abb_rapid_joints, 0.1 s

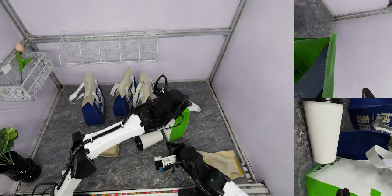R joints 45 21 13 -18 15 -79, 200 -169 131, 79 42 -44, 42 14 90, 0. L joints -64 127 128 -25 -21 -88, 333 -241 292, 69 -61 -39, 17 -39 90, 43. Camera -88 -67 824, 64 -1 -77, -4 -100 -2
T_ROB_R: MoveAbsJ [44.8,21.4,13.3,-18.3,14.6,-79.2], vmax, fine, tool0;
T_ROB_R: g_MoveTo 0.0;
T_ROB_L: MoveAbsJ [-64.4,127.0,128.0,-24.7,-21.4,-88.0], vmax, fine, tool0;
T_ROB_L: g_MoveTo 42.9;

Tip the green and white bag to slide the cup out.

T_ROB_L: MoveAbsJ [-64.2,124.7,130.9,-28.1,-21.6,-88.0], vmax, fine, tool0;
T_ROB_L: g_MoveTo 44.1;
